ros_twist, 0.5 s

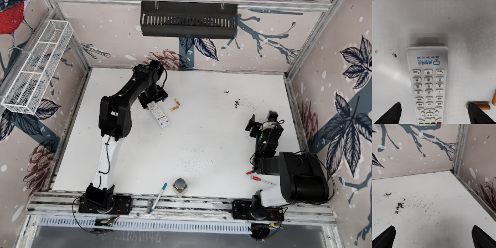R 363 -349 126, 95 -24 -22, -25 -97 -1, 91. L 479 156 51, 8 -2 -100, 56 -82 6, 82. Camera -134 -8 945, 49 0 -87, 4 -100 2

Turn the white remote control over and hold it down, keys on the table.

right_twist: {linear: {x: 0.000, y: 0.000, z: 0.000}, angular: {x: 0.00, y: 0.00, z: 0.00}}
right_gripper: {position: 0.091}
left_twist: {linear: {x: -0.007, y: 0.001, z: -0.027}, angular: {x: 0.02, y: 0.06, z: -0.01}}
left_gripper: {position: 0.080}
